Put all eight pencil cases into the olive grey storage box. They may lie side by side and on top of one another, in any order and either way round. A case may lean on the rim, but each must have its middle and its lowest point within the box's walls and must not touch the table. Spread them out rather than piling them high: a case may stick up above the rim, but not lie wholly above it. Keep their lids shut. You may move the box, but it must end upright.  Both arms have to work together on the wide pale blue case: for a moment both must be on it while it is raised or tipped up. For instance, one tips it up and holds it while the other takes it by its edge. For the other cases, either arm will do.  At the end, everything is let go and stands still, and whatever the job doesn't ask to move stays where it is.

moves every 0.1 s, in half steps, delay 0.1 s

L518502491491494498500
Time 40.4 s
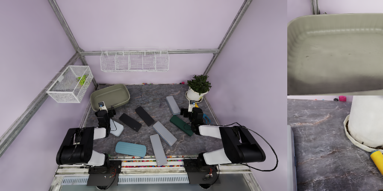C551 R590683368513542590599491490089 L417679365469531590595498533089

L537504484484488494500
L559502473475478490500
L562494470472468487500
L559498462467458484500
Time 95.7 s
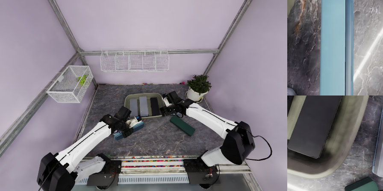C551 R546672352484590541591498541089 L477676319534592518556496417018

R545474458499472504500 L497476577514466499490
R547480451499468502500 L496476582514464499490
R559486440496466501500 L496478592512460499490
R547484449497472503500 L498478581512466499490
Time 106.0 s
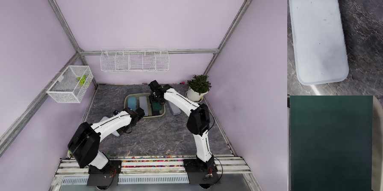C551 R522674378497592538600499510068 L455683326452585524556509582088

R498496500 L499506471507484488500
L502502475507486488500
L502502475505486488500
L502502475506488490500
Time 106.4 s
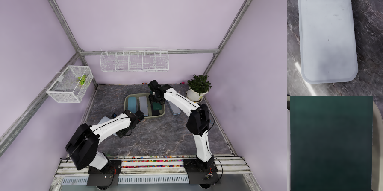C551 R522673378498592539600498509068 L454684324452585524552505585088

L500504475504488491500
L501500479504490491500
L502496485502492491500
L505494486502494491500
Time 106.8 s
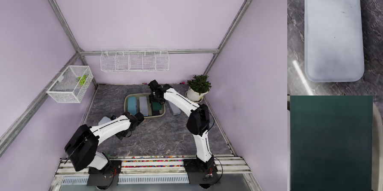C551 R522673378498592539600498509068 L454686322452584524549503587088

L505494488500496492500
L505494488500498492500
L503494487500498492500
L503496489499498494500
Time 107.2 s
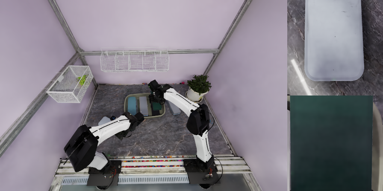C551 R522673378498592539600498509068 L454685321454585524548501588088

L502498491
L500500494
L497500495
L497500497
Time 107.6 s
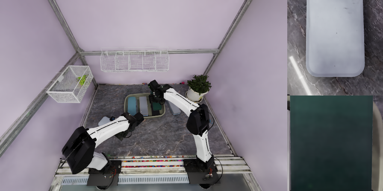C551 R522674378498592539600498509068 L455685321455586523547501588088

hold
hold
hold
hold
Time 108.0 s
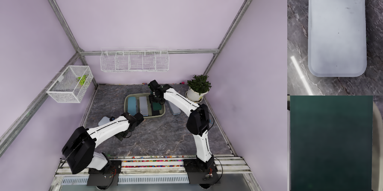C551 R522674378498592539600498509068 L454685320455586523547501588088

R498526500
R496552499500504502490
R495578497
R495588495
R490572502
